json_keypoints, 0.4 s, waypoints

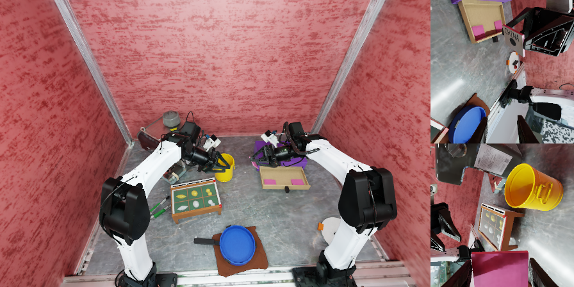R 380 -115 208, 12 86 -50, 29 -51 -81, 55. L 327 19 237, -10 -85 -52, -23 -49 84, 28. Camera -99 62 803, 70 -1 -71, -4 -100 -2
{"right": {"points": [365.4, -218.1, 267.6, 368.9, -96.0, 237.9, 390.8, -134.3, 177.4]}, "left": {"points": [338.7, 120.7, 299.3, 321.2, 7.3, 257.0, 332.3, 30.6, 216.8]}}

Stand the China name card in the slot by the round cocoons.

{"right": {"points": [358.6, -212.2, 304.4, 356.4, -88.8, 286.0, 385.3, -115.6, 230.0]}, "left": {"points": [347.1, 119.4, 299.7, 329.3, 4.7, 261.3, 338.9, 26.3, 220.8]}}
